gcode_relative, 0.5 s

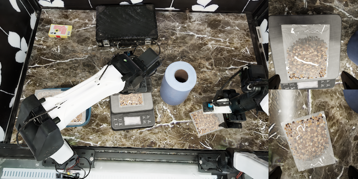R 184 -275 96, -2 21 -98, 100 9 -1, 93. L 262 67 136, 23 0 -97, 12 -99 3, 94. Camera -1 53 821, 35 0 -94, 3 -100 1

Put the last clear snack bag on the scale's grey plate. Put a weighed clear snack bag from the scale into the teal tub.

T1 G91 G1 X-1.9 Y-0.3 Z-1.1 A0.4 B0.1 C0.4 S94.6
T2 G91 G1 X0.5 Y0.3 Z-0.6 A-0.1 B-0.2 C-0.1 S94.6
